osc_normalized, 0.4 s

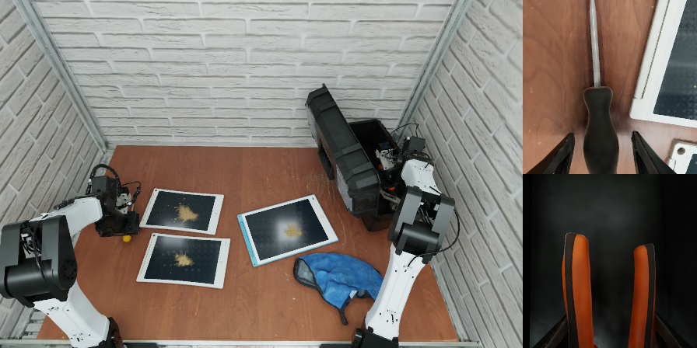R 531 -471 57, 49 5 -87, 19 -98 5, 70. L 352 367 22, 26 3 -97, 8 -100 -1, 54. Camera -122 -52 885, 63 0 -77, 0 -100 1

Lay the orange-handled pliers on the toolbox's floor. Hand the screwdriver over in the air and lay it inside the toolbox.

[-0.002, -0.003, -0.022, 0.000, 0.006, 0.004, 0.38, 0.000, 0.000, 0.000, 0.000, 0.000, 0.000, -0.16]
